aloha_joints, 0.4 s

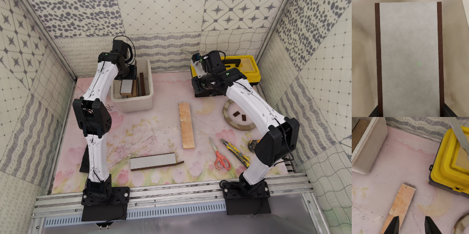R joints 27 96 95 -47 1 1, 411 -107 271, 61 28 -75, 42 -91 0, 31. L joints -10 130 131 -62 -5 -6, 546 225 186, 49 -1 -87, -4 -100 0, 60. Camera -158 9 920, 52 -2 -85, -4 -100 0
[-0.182, 2.273, 2.288, -1.074, -0.091, -0.113, 0.65, 0.471, 1.668, 1.660, -0.822, 0.023, 0.009, 0.33]

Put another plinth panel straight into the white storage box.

[-0.187, 2.300, 2.339, -1.019, -0.178, -0.235, 0.20, 0.471, 1.668, 1.660, -0.822, 0.023, 0.009, 0.34]
